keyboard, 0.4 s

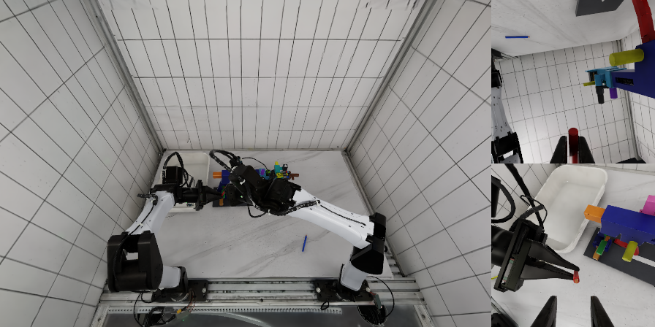R -53 595 385, -53 65 55, 84 27 48, 27. L -102 678 410, 92 35 19, -13 -17 98, 6. Camera 893, 0 76 65, 100 0 0

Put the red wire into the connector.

R> x1 L> x6
